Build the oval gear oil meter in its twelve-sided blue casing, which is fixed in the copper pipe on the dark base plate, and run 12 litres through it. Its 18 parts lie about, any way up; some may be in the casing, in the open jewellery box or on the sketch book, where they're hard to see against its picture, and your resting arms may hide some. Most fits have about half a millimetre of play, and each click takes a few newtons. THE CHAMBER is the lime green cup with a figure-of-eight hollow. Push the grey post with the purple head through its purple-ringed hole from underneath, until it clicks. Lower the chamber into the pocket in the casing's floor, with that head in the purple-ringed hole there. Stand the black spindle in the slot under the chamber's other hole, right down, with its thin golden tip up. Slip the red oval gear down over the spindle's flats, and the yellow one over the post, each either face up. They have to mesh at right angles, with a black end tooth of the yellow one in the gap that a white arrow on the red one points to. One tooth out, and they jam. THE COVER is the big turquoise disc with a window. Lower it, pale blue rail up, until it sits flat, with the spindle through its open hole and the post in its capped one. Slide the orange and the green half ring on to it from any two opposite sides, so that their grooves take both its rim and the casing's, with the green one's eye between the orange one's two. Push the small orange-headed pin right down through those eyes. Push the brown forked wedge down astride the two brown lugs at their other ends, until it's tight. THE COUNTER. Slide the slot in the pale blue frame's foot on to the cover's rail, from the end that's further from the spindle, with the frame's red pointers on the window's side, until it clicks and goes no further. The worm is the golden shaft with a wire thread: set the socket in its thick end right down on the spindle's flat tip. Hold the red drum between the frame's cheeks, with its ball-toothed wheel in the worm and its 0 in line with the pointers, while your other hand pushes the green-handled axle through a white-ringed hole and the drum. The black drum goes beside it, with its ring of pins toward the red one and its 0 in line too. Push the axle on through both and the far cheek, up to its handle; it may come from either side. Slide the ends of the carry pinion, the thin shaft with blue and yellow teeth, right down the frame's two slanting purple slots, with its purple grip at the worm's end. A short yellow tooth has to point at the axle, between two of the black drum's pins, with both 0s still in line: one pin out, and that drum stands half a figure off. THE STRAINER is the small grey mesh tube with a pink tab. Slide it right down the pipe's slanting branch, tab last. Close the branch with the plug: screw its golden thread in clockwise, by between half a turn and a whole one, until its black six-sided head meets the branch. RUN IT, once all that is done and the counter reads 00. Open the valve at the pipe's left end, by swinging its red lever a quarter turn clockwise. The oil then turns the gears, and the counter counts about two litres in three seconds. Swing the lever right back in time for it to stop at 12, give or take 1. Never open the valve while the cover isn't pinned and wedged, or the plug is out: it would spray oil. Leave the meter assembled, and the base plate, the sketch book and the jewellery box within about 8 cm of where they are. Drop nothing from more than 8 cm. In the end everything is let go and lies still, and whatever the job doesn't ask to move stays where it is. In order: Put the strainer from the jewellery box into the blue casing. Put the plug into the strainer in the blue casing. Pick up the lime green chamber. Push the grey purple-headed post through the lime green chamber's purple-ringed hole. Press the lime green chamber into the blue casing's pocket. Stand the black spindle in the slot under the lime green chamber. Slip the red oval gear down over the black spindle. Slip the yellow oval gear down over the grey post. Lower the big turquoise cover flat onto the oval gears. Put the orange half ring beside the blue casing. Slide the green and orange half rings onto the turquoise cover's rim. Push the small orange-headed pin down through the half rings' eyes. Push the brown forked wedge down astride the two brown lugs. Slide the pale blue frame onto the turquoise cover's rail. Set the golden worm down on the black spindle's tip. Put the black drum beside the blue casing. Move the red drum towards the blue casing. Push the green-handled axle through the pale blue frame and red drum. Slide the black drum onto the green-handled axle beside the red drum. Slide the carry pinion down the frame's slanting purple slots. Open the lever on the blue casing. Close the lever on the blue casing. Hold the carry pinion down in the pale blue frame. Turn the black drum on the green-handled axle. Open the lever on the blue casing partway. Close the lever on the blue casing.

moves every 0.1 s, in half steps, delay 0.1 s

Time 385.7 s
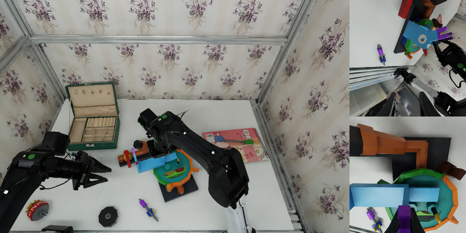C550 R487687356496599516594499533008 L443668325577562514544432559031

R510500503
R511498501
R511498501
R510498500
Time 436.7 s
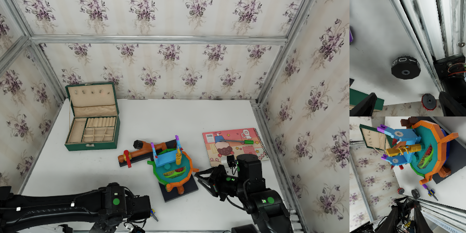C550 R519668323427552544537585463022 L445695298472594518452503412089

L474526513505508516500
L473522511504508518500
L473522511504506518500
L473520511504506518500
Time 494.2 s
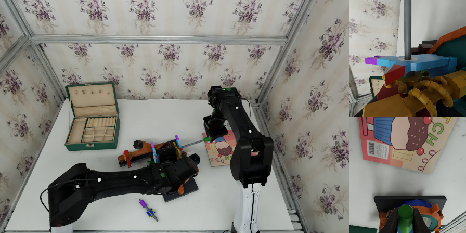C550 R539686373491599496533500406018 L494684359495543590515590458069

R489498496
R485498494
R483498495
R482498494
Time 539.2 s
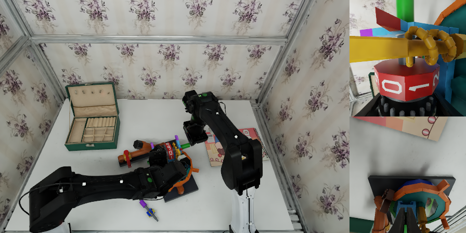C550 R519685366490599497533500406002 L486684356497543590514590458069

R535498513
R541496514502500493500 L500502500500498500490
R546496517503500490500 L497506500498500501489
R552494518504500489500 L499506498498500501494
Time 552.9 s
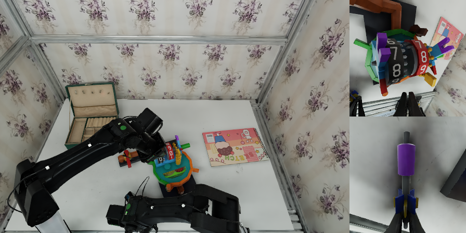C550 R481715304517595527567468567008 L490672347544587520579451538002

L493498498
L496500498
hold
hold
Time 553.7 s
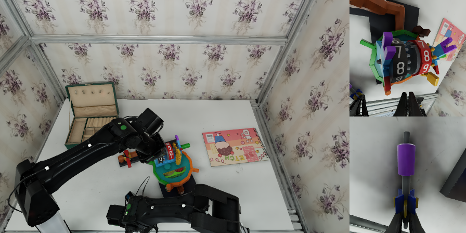C550 R481715304517595528567468567008 L489672347541589521580454538002

hold
L499504506
L499508508
L497510510
L497514510
L496516511
L496518511
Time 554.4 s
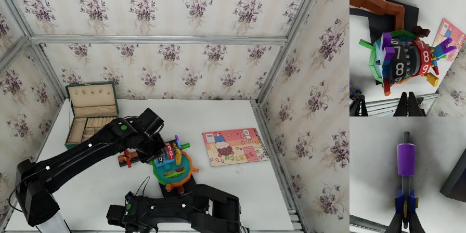C550 R481715304517595528568468567008 L489672347542589521580453538002

L493522511
L493524508
L493522508
L493520508
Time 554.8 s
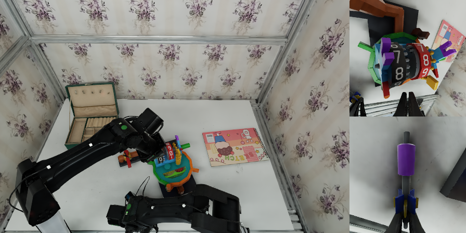C550 R481715304517595528568468567008 L489673348542588522579453539002

L495520507
L494520505
L494520505
L492520506
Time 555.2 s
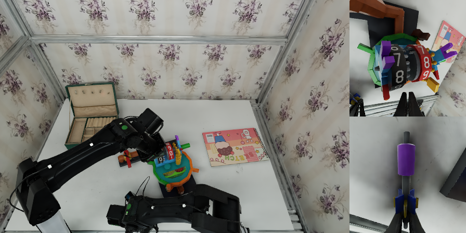C550 R481714304517595528568468567008 L489674349542588522579453539002

L492520506
L494518505
L492518503
L494516502
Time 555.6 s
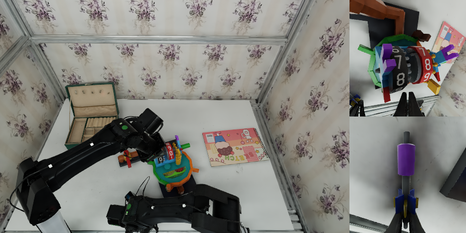C550 R481714304517595528568468567008 L489674349541588522579453539002

L494516502
L496512501
L498506501
hold
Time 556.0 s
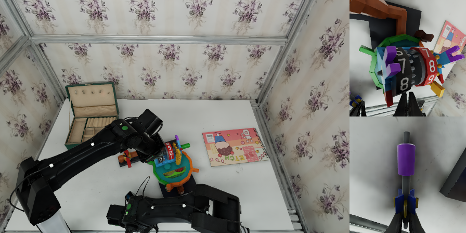C550 R481714304517595528568468567008 L488676349542589521580454538002

hold
hold
L500500500
hold
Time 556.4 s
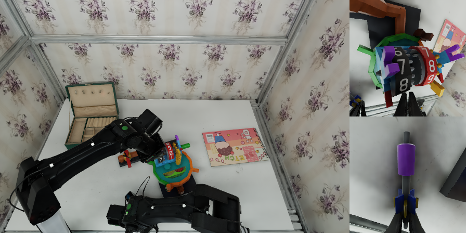C550 R481714304517595528568468567008 L489676349542588520580453538002

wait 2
L500500503
L498498504
L498498507
L496496508
L497496510
L496494511
L495494514
L494494512
L494496512501500502500
L496496511
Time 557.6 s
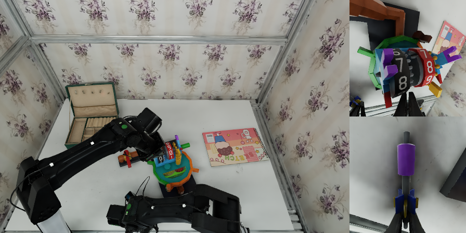C550 R481714304517595528568468567008 L488675351543588521579453538002

L496498511
L496498511
L496498508
L495500504
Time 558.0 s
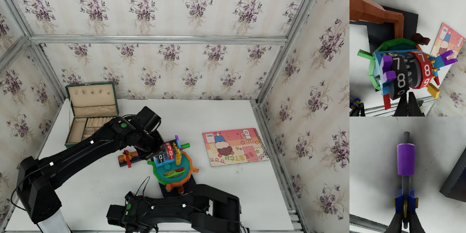C550 R481714304517595528568468567008 L488675352543588522579452538002

hold
hold
hold
hold
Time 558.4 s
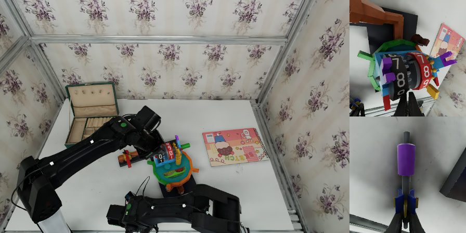C550 R481714304517595528568468567008 L488675353543588522579452538002

hold
hold
hold
L500500500
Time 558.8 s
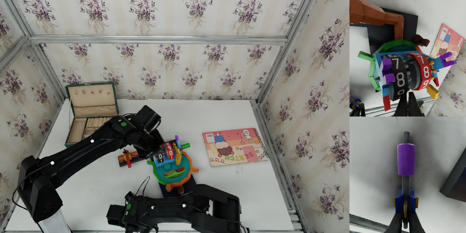C550 R481714304517595528568468567008 L488675353542588521580452538002

L500498500
L499496498
L499496498
L500494497
L502492499
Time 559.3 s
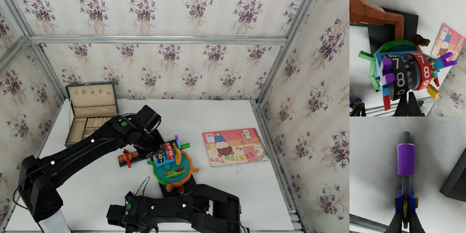C550 R481714304517595528568468567008 L488675353542588521580453538002

L502488499
L502484499
L503476498
L503470498
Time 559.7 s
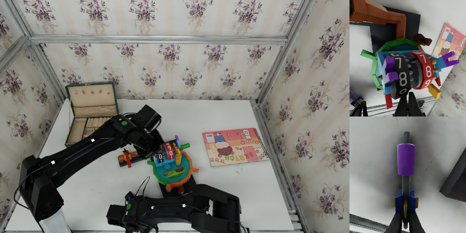C550 R481714304517595528568468567008 L487675352541589520581455538002

L506470501
L506476501
L506482501
L507484502
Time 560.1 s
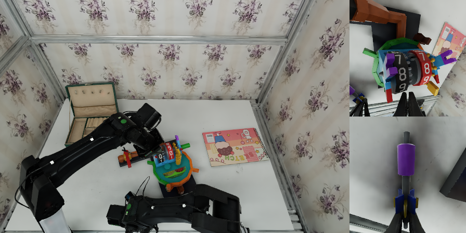C550 R481714304517595528568468567008 L487673352540590519581456539002

L507482502505500496500
L508482504506500495500
L508484504505500496500
L507488502
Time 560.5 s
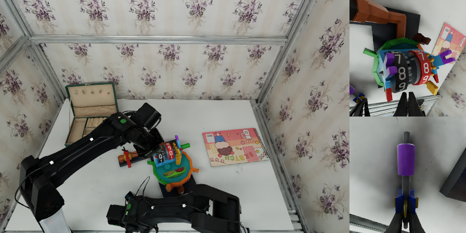C550 R481714304517595528568468567008 L487672352540590519581456539002

L507488502
L506492501
L503496500
hold
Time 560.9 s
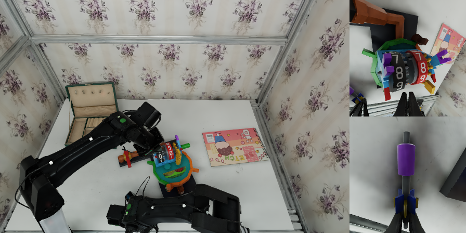C550 R481714304517595528568468567008 L487671352541589520580455538002

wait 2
R500480500 L502472499
R500458500 L500448500
R499430493498504507492 L492412496506500485500
R500412487498506514492 L480400488507500474500
R509396485496510518492 L466400486508502465500
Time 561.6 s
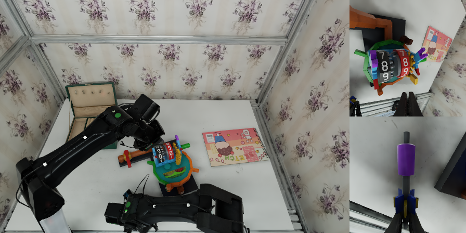C550 R480708304515595527569470566008 L489661354546585525577448536002

R513390487494514522492 L456380496512502457500
R514382492493518526492 L457380516516502452536
R515376493491518527492 L462390530517506451536
R517374502491520530492 L466408547519508450519
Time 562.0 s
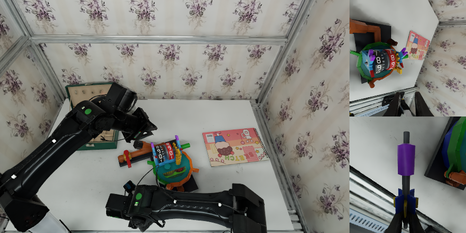C550 R480689302502597525576482563008 L481642356560572534564431533028

R519374508487520533492 L467416559522512450500
R520392512488520530492 L474428561523512454500
R517408515487516528492 L483434556522514457500
R512422516487514525492 L489440551522516460500
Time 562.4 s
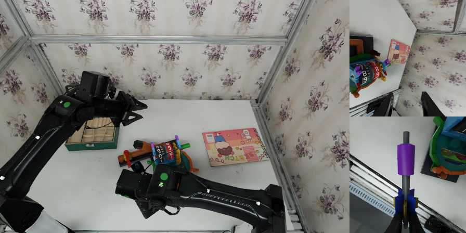C550 R483667304485596522583500555008 L473631368573554542546416529038

R510428520487512525492 L492454557522514460500
R507426528488512530492 L493464569520512461500
R504430528491510530492 L494478571517512464500
R505430532490508533492 L502486577519510462500
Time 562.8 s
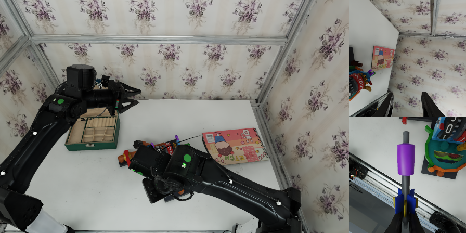C550 R486655309474595519588515546008 L469624378582535546530406519038

R504430538490506533492 L506488579520510461500
R500438538492504532492 L509488569520510464500
R498438542492502535492 L520492568523508461500
R496442547491502537492 L531498565525508460500
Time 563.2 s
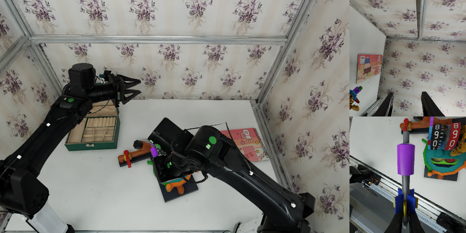C550 R490644316461591517588530537008 L469624391586518548514402512038

R495446545492500535492 L533500555524508463500
R491450547494500535492 L549508546524506466500
R488454550494498535492 L562512530525506467500
R486460557494498535492 L574514520525504467500
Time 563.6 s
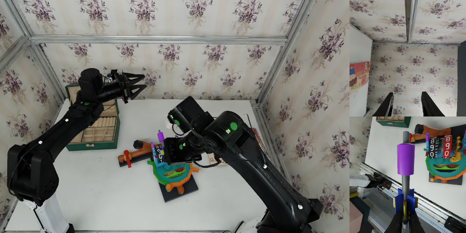C550 R493635323449584517584546529008 L474628402588500548498400505038

R486460572494500538492 L574518513523502471500
R483460579495500542492 L566524509520498474500
R480464574498498540492 L547518504517496479500
R480464579499498541492 L524508501513496485500
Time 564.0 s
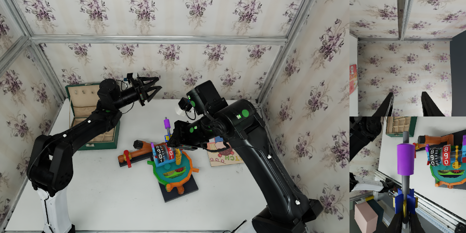C550 R496631333438576517578559520008 L487632404588485546485401497038

R481462586502500544492 L506502501510496490500
R480464584504500540492 L496502501506496495500
R483468592505502542492 L494510502
R481472596505502542492 L497518502
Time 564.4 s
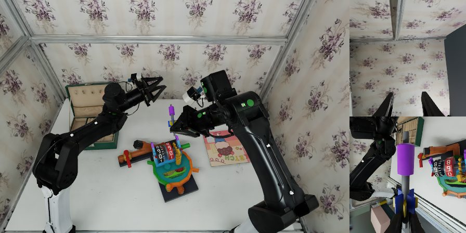C550 R498627344427566518568572514008 L490631404586479546480402492038

R482474593505502542492 L498518501
R484486599505504542492 L498516501
R483492605503506543492 L498512501
R485494604504506540492 L500508503
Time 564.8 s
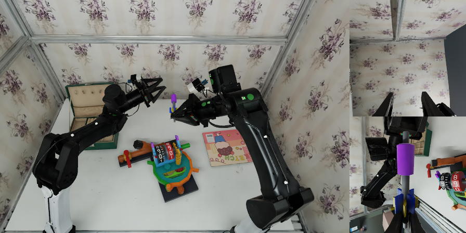C550 R498625355418553522556582509008 L490632403586479546480402491038

R484494609509508541492 L500508503
R482496610511508540492 L500506503
R484498609512508539492 L500504503
R482500610515510539492
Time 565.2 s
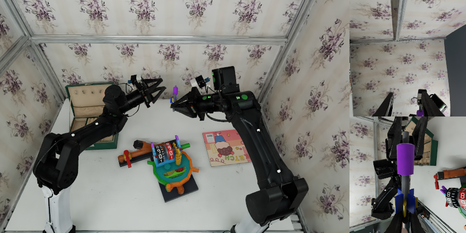C550 R498627369413540528543590503008 L490632404586479546480402491038

R483504605517512535492
R484504594517512532492
R484496584519510528492
R490490561519506521492
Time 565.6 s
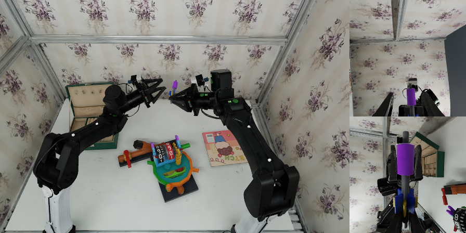C550 R496631381411528535530595500008 L490633404586479546480402492038

R489492551519506518492
R490500546517506515492
R489508544514506512492
R489512544513506510492
